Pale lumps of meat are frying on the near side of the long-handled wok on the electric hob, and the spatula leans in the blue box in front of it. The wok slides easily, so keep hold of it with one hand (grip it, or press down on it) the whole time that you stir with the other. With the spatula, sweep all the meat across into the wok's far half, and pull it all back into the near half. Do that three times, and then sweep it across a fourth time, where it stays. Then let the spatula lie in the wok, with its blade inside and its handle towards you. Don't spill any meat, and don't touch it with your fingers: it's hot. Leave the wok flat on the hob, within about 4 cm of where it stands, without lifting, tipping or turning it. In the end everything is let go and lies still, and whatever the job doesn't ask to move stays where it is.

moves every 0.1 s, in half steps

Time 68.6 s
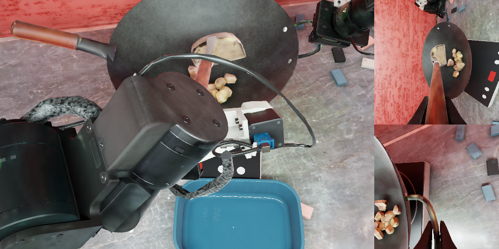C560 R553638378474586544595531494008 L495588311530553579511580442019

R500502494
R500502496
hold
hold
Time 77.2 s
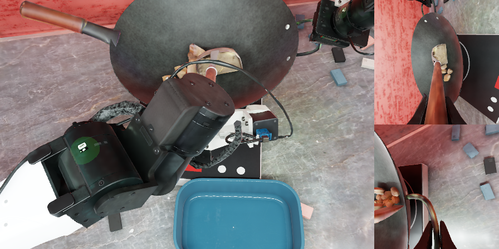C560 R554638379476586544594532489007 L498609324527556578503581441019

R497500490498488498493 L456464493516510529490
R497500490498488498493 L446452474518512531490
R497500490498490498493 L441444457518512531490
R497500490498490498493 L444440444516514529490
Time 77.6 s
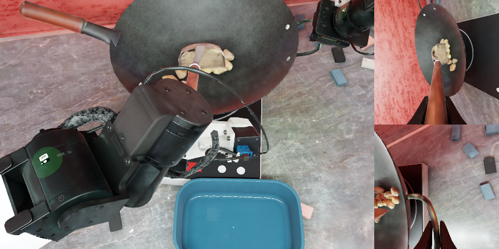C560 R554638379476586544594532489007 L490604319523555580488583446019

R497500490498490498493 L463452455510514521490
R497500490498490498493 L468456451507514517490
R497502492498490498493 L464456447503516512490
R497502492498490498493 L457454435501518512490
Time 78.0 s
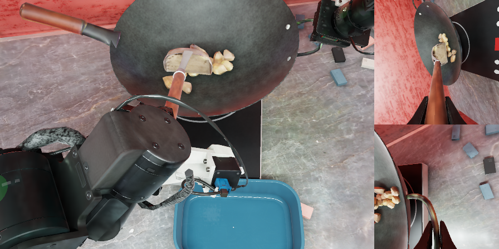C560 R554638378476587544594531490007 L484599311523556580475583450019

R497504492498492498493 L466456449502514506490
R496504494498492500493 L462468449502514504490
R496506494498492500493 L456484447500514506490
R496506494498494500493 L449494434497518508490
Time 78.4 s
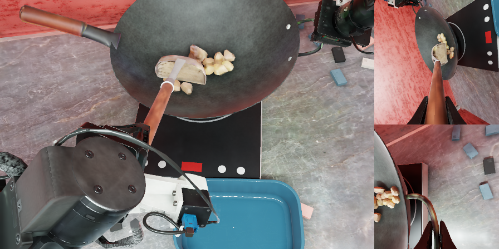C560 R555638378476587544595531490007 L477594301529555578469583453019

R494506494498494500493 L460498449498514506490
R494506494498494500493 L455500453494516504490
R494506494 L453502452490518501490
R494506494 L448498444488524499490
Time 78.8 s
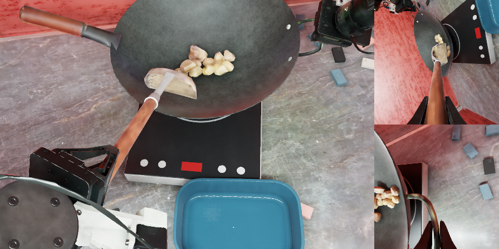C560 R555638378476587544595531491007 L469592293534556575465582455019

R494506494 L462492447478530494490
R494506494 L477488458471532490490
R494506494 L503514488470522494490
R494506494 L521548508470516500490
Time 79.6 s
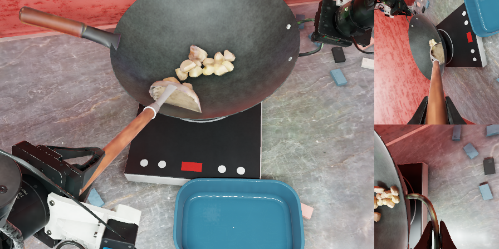C560 R555638378476587544595531491007 L466597296539561569467579449020

R494506494 L553558536495492508490
R494506496 L551554544498490504490
R496506496 L556556552500490500490
R496506496 L547544546500492498490
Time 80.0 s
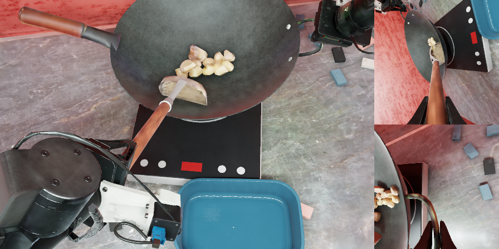C560 R555638378476587544595531492007 L473605303533561572467579449020

R494506496 L550534554502490494490
R494504496 L551528562503490492490
R494506496 L557524572505488490490
R494506496 L549516564505490488490
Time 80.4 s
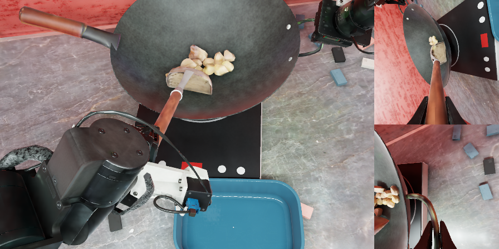C560 R555638378476587544595531492007 L479609310529559575470580448020

R494506496 L549502568509490485490
R494504496 L550490580511488481490
R494504496 L555480594516486477490
R494504496 L550472584516490477490
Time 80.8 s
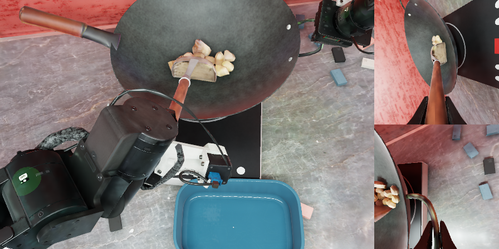C560 R555638378476587543595531491007 L485613320526557578475582448020

R494504496 L538456575518490477490
R494504498 L533444573520490477490
R494504498 L521442538517496485490
R494504498 L513440509517500491490
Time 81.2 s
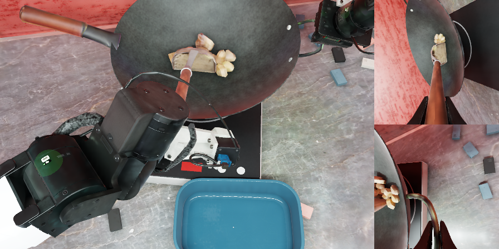C560 R555638378476587543595531491007 L486613324523557579476582448019

R494504498 L505440486516504495490
R494504498 L503440486516502495490
R494504498 L506414502519502493490
R494504498 L514394523521504494490
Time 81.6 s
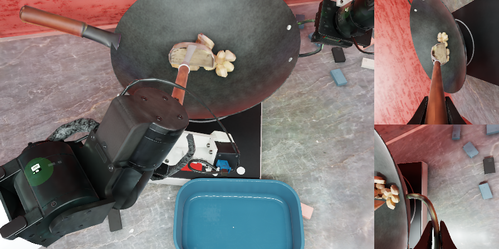C560 R555638378476587543595531491007 L486607322523553582475584452019

R494504498 L518408523517504493490
R494504498 L519444519510504495490
R494504498 L511482513
R494504498 L511492511
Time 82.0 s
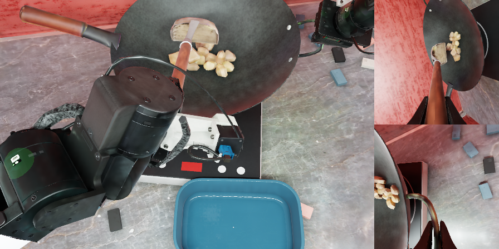C560 R555638378476587543595531491007 L487599324525548584476587457019

R494504498 L511490511
R494504498 L511486511502504496490
R494504498 L511484509502504494490
R494504498 L512482505502504494490
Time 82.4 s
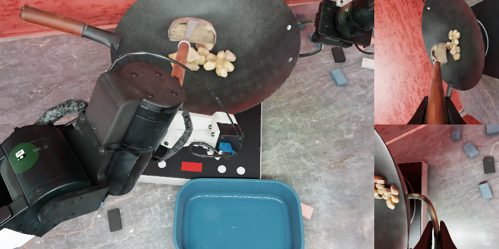C560 R555638378476587543595531491007 L487600325523549584474586457019

R494504498 L512484501503504492490
R494504498 L512490501502504494490
R494504498 L508496499
R494504498 L504500498
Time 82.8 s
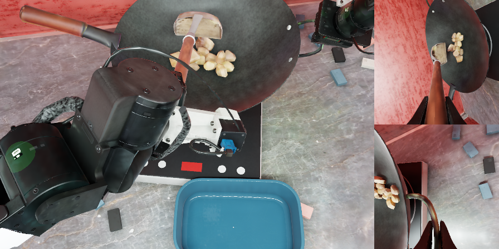C560 R555638378476587543595531491008 L488598325526547584476588458019

R494504498
R494504498
R494504498
R494502498 L500504498
R494504498 L500504498
R494504498 L505504488495488490490
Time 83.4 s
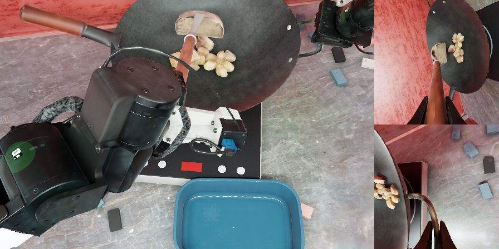C560 R555638378476587543595531491008 L488598325527547584477588458019

R494504498 L510502479492476479490
R494504498 L521498467488464469490
R494504498 L525492460489456465490
R494504498 L529494458487450463490
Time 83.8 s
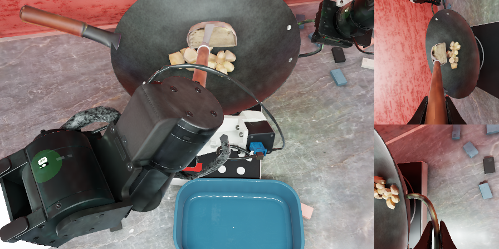C560 R555638378476587543595531491008 L495597320526548584491588453019

R494504498 L529502456485446465490
R494504498 L531520466480448470490
R494504498 L528536474478452478490
R494504498 L521542488477460486490
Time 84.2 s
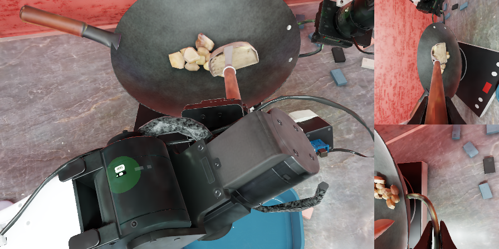C560 R555638378476587543595531491008 L508599313520554582519580443019

R494504498 L516538495479466492490
R494504498 L503538508480486498490
R494504498 L497544516478504504490
R494504498 L480542531493508510490
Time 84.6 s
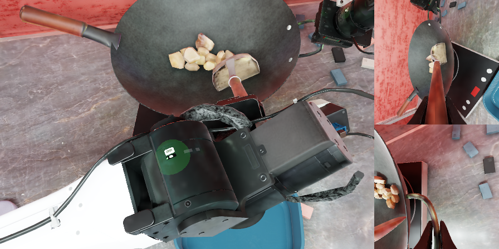C560 R555638378476587543595531491008 L511603316515559580527575440019

R494502498 L475542538505508510490
R494502500 L467542542517510517490
R494502500 L460534551525510518490
R494502500 L466522546521506516490
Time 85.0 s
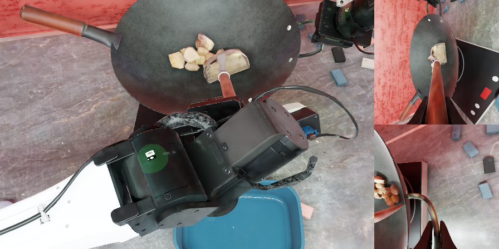C560 R555638378476587543595531491008 L506609320518555582521579443019

R494502498 L453522559522498524490
R494502498 L438526572524490530490
R494502498 L435526569524486530490
R494500498 L434514555518480531490
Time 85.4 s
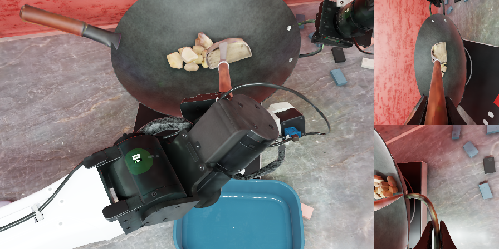C560 R555638378475587543595531491008 L505612326520549585516584448020

R492500497 L439504544512476533490
R494500498 L459478511514480529490
R494500498 L477456484518486525490
R494500498 L476428496523486520490
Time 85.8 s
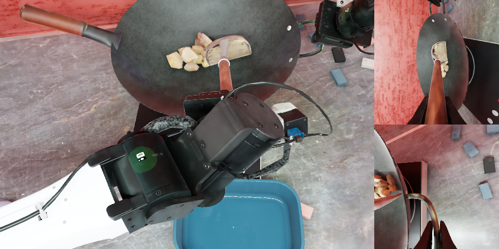C560 R555638378475587543595531491008 L505611326519549585513585449019

R494500498 L470400520525484510490
R492500497 L470420528520484505490
R492500497 L472458524512486507490
R492500497 L477498512505490512490
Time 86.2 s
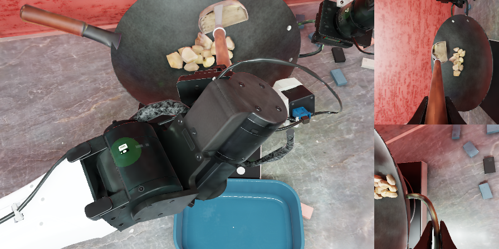C560 R555638378475587543595531491008 L504597327516539591515590459019

R494500498 L483508507501492512490
R494500498 L483508507501492512490
R494500498 L483508507501492512490
R494500498 L485506507501492510490
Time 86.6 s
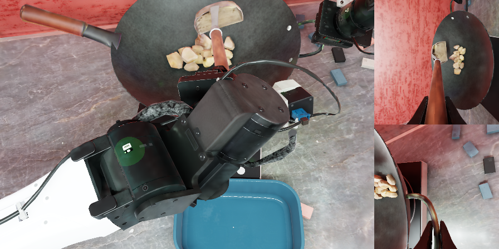C560 R555638378475587543595531491008 L504598327514539591513590459019

R494500498 L488502505502494506490
R494500498 L492496503
R492500497 L496494500
R494500498 L500494500
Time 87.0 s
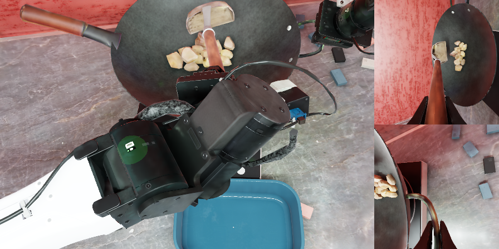C560 R555638378475587543595531491008 L502599328510539591511591460019

R494500498 L502496500
R494500498
R494500498
R492500497
R492500497 L498498526501516492490
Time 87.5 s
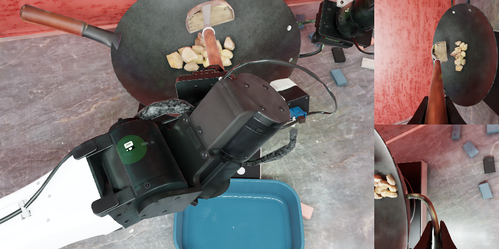C560 R555638378475587543595531491008 L502598328511539591511591460019

R494500498 L494498554503532484490
R492500497 L485508571501538482490
R494500498 L485508569499542482490
R492500497 L499504560499546482490
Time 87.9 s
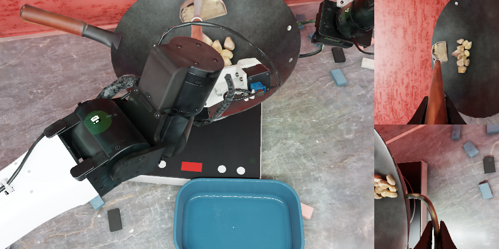C560 R555638378475587543595531491008 L494603342518541589511589457019

R492500497 L517500537501542482490
R492500497 L512506533499536488490
R494500498 L503510534497530490490
R494500498 L504506528497524490490
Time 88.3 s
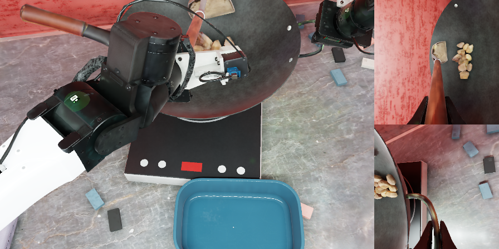C560 R555638378475587543595531491008 L490605350528543586509588453019

R492500497 L503536508488514497490
R492500497 L513564485482510505490
R492500497 L515580457477508508490
R494500500 L513596435473506512490
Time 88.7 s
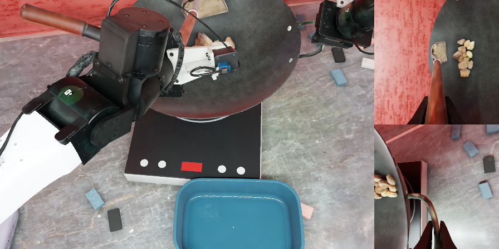C560 R555638378476587542595531491008 L488607351527544585509587452019

R494500500 L509598430471504512490
R492500499 L500600418469504514490
R494500500 L495602409467504514490
R494500500 L492606395465504517490
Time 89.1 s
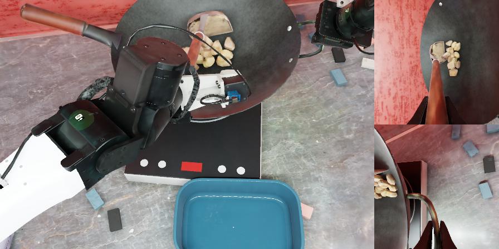C560 R555638378476587542595531491008 L491612343527548584506586449020

R494500500 L487600411467502518490
R494500500 L490592399465506517490
R494498502 L493586383463508517490
R494498502 L496584365458510519490
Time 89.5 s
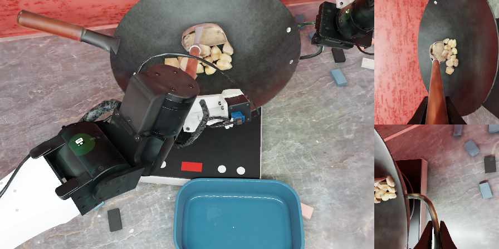C560 R555639377475588541595530494008 L490614334522549584507586449020

R496498504 L495584379458512519490
R496496506502506502493 L497574379459514517490
R495496508502506502493 L503564378459516517490
R497496508502506502493 L508552364459518517490
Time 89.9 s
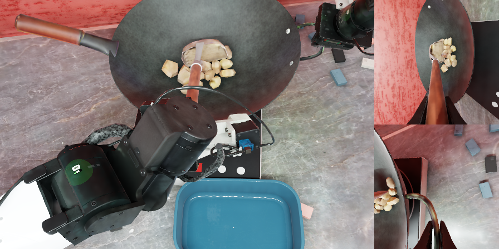C560 R555639377475588541595530495008 L492612323521551584506585447020

R497496508502506502493 L505554378459518515490
R497496508502506502493 L510548394463518509490
R497496508502506502493 L521546407463522507490
R497496508502506502493 L512532441477512508490
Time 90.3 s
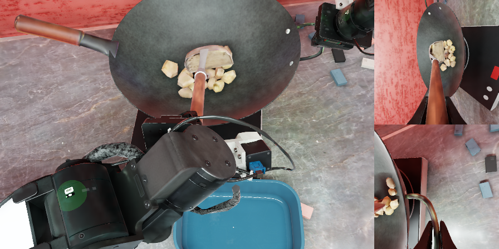C560 R555639377475588541595530495008 L493608315521550584506585448020

R497496508502506502493 L502520476489500511490
R497496508502506502493 L509504487500492520490
R497496508 L521480488512488531490
R497496508 L530468506519488538490
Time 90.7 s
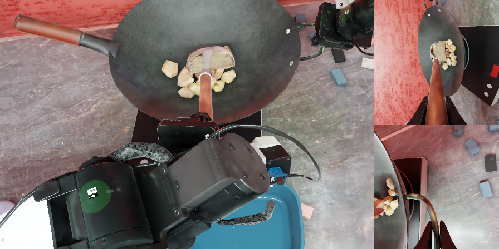C560 R555639377475588541595530494007 L499605312516550585499586450020

R498496506 L528462532525486540490
R498496506 L511472541523486536490
R498496506 L500488558517488539490
R498496506 L493502572513490541490
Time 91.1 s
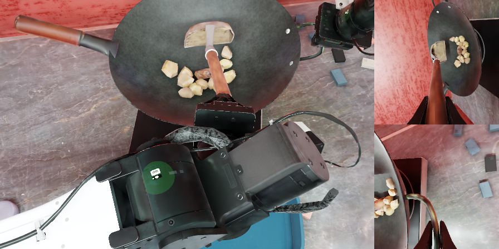C560 R555639377475588541595530494007 L504601319505543590488590458019

R498498506 L496508584509492543490
R498496506 L498516586505494540490
R498496506 L502518584499496538490
R498496506 L502518584497496536490
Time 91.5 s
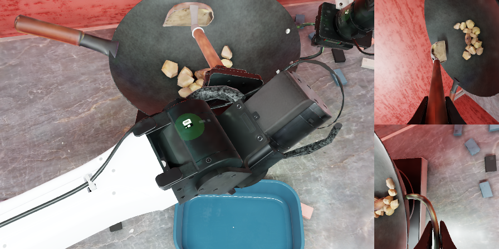C560 R555639377475588541595530494007 L504604333492541591473587458019

R498498506 L501514564496498528490
R498498506 L501524560493496519490
R498496506 L503532562491494515490
R498496506 L506534557489494511490
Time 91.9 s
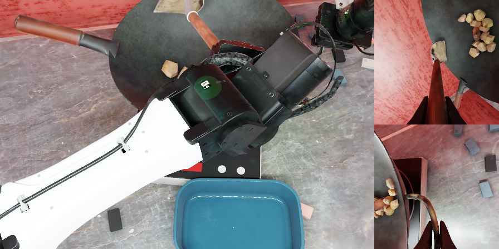C560 R555639377475588541595530494007 L504605345484541590468584456019

R498496506 L502556528484496503490
R498496506 L500570494480500495490
R498496506 L507574454475504490490
R498496506 L511584429471508490490
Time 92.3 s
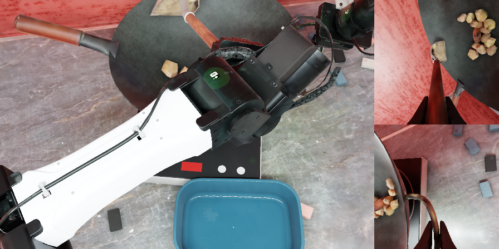C560 R555639376475588541595530494007 L504609347482543589472584454019

R497496508 L509578432468510494490
R497496508 L506580420464512495490
R497496508 L507578410461512491490
R497498508 L504578396459512489490
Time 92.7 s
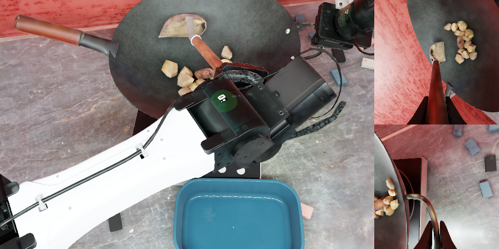C560 R555639376475588541595530494007 L506615339486549586475582449020

R499498508 L499572410461510491490
R499498508 L502564400457512491490
R500498506 L502556392455512489490
R500498506 L501554376451514488490
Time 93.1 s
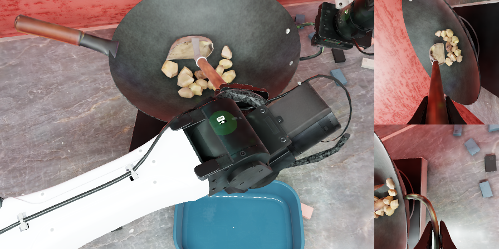C560 R555639377475588541595530494007 L507616329491555583479581445020

R500498506 L500554388452514492490
R500498506 L498540388455512489490
R500498506 L501530384453512484490
R500498506 L504518372451514480490
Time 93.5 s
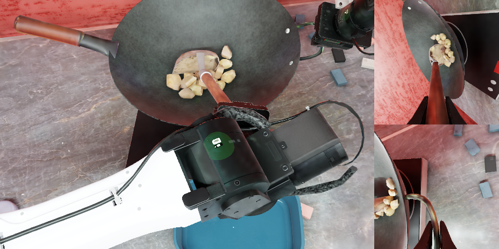C560 R555639377475588541595530494007 L507614320496558582483580443020

R500498506 L505522384453514482490
R500498506 L512518397457516483490
R500498506 L517520405463518483490
R500498506 L509512438477514492490
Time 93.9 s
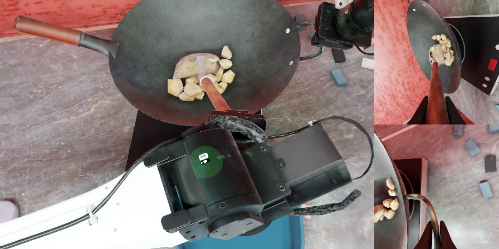C560 R555639377475588541595530494007 L506609315499558582486581443020

R500498506 L496500472492508499490
R500498506 L486472475508504505490
R500498506 L476440472521502508490
R500498506 L475438464521506508490
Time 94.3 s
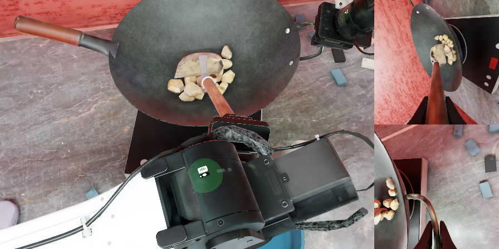C560 R555639377475588541595530494007 L506607312500555583484582445020

R498498506 L470448468520504503490
R500498506 L464462477516502503490
R500498506 L465474481514502505490
R500498506 L469486484512502507490
